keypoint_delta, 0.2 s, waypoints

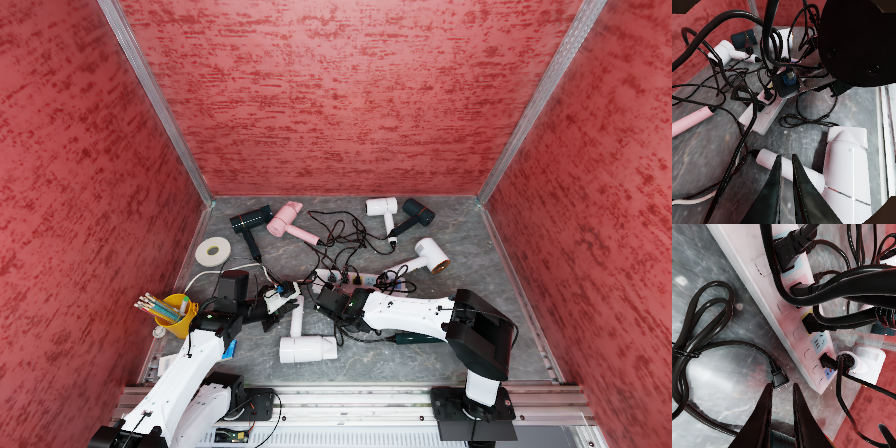R 75 808 337, 18 82 55, 52 -55 65, 21. L -115 737 308, 74 56 38, 39 10 -91, 13. Camera 877, 0 78 62, 100 0 0

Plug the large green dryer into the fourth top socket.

R497498516524515450516518470 L500500500498499504502500496
